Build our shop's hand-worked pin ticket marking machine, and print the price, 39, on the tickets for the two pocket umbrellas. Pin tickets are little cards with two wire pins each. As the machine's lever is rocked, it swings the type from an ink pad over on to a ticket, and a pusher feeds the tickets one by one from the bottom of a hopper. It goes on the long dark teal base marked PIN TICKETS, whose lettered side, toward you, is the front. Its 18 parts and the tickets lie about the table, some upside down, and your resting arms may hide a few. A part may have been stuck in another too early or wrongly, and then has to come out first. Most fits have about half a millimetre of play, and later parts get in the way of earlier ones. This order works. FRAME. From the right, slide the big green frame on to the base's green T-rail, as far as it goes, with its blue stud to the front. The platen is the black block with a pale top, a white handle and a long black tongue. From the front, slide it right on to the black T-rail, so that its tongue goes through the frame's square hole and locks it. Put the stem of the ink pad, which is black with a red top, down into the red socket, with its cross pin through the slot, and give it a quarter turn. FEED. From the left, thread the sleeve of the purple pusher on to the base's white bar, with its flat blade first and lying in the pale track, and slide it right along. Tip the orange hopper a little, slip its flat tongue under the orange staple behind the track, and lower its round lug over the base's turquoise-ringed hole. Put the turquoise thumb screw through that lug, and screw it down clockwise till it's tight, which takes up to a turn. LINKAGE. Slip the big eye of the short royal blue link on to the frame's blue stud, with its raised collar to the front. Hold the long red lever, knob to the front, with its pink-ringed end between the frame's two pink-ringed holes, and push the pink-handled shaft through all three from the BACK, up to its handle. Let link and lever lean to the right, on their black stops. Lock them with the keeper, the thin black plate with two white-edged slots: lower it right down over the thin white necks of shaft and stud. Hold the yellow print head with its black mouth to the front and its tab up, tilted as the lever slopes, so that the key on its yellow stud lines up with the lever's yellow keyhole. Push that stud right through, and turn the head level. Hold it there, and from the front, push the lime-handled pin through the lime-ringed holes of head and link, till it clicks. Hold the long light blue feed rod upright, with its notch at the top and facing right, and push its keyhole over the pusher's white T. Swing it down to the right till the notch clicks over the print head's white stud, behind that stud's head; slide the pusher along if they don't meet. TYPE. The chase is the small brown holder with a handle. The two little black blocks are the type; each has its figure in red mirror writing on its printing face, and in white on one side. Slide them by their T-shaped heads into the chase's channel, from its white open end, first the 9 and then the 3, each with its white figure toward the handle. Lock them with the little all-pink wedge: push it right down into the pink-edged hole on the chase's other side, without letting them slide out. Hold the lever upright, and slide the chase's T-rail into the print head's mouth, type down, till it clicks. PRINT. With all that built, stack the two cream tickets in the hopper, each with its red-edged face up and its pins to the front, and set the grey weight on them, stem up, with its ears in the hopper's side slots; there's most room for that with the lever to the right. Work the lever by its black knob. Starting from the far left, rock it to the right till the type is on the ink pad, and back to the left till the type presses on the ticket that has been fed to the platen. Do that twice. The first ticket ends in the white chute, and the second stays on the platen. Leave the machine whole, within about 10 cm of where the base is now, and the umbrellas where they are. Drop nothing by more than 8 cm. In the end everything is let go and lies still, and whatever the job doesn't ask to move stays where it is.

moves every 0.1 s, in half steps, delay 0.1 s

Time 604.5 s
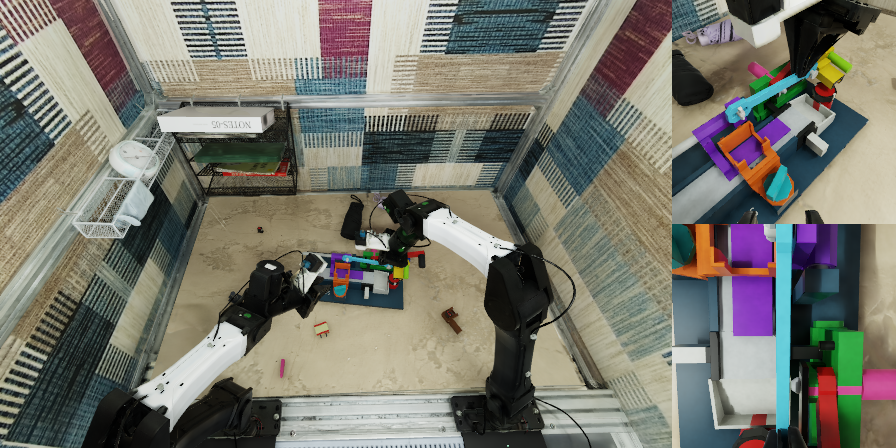C550 R528691370468594507512497599008 L488675346571545555562498422023

R500500497497500503514
R495488497500498506500
R492482496499498508500
R492482496499498508500
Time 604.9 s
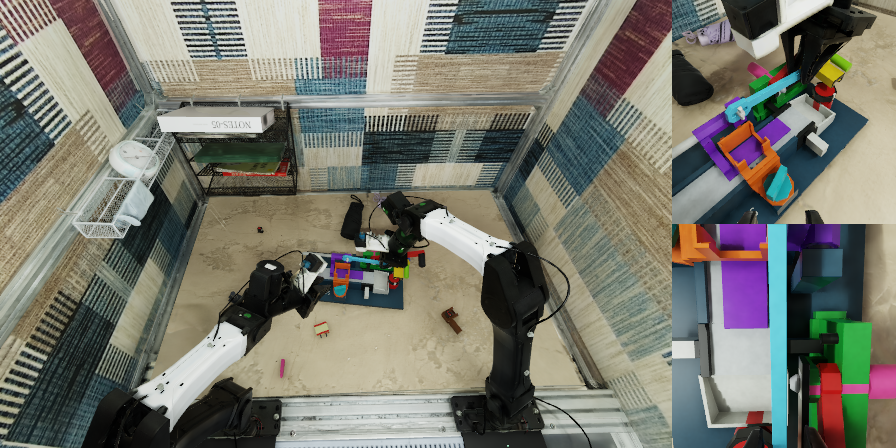C550 R529693370471595506513498599022 L488675346571545555562498422023

R492482496499500508500
R493482498502500509500
R492482499502500509500
R493484498501498507500
R494484500502498506500
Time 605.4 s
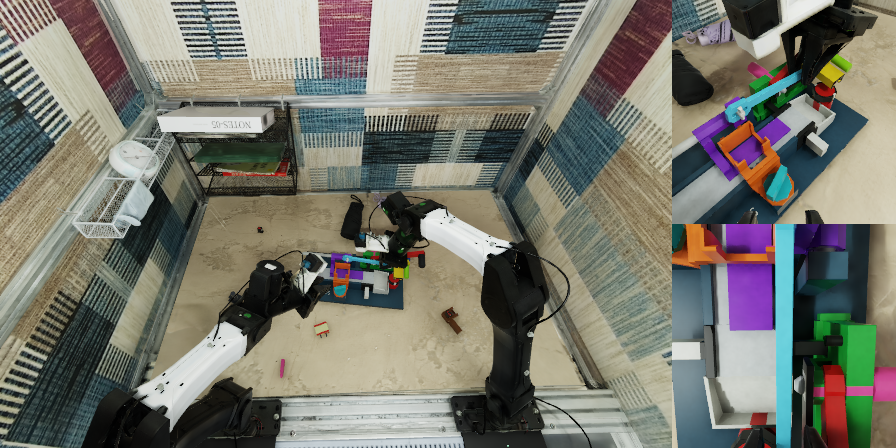C550 R528693370469595505512499599022 L488675346571545555562498422023

R497486500
R498486501
R498488501
R501494502
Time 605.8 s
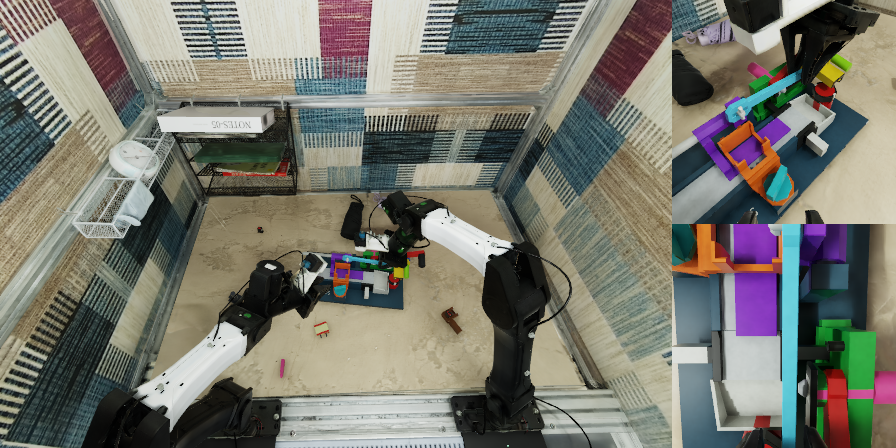C550 R528691369467594505512499599022 L488675346571545555562498422023

hold
R501504502
R501504502
R501504502
R501504502
R501504502
R501504502
R501504502
R501504502
R510488497497500497500
R518470490495500497500
R523450491
